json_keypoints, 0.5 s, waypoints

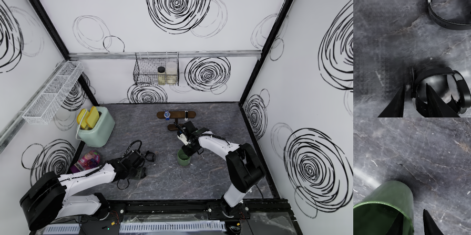R 291 -128 70, 19 15 -97, 61 -79 0, 28. L 189 172 23, 33 -5 -94, -17 -98 -1, 31. Camera -137 -53 882, 65 -1 -76, -2 -100 0
{"right": {"points": [267.8, -146.0, 186.4, 276.3, -109.3, 69.9, 305.7, -147.6, 70.0]}, "left": {"points": [148.9, 177.9, 135.9, 184.1, 146.5, 22.6, 193.0, 196.9, 23.0]}}

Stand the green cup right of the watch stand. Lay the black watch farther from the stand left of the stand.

{"right": {"points": [268.3, -145.7, 186.1, 277.8, -111.3, 69.4, 304.2, -146.2, 69.5]}, "left": {"points": [148.9, 177.0, 135.3, 184.3, 148.0, 22.0, 192.3, 193.2, 22.2]}}
